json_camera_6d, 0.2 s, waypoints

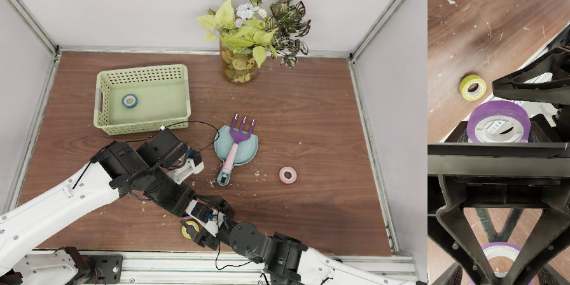R -52 171 625, -80 -30 52, 51 -80 33, 66. L -67 159 618, 44 58 69, 74 20 -64, 53. Camera 777, 1 -38 -93
{"right": {"position": [-0.052, 0.171, 0.625], "rotation": [-0.316, -0.527, -0.789, 0.506, -0.797, 0.329], "gripper": 0.066}, "left": {"position": [-0.067, 0.159, 0.618], "rotation": [0.508, -0.791, 0.341, 0.742, 0.201, -0.640], "gripper": 0.053}}

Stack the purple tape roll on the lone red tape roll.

{"right": {"position": [-0.056, 0.166, 0.618], "rotation": [-0.301, -0.524, -0.797, 0.507, -0.796, 0.332], "gripper": 0.065}, "left": {"position": [-0.067, 0.159, 0.618], "rotation": [0.509, -0.790, 0.340, 0.741, 0.202, -0.640], "gripper": 0.012}}
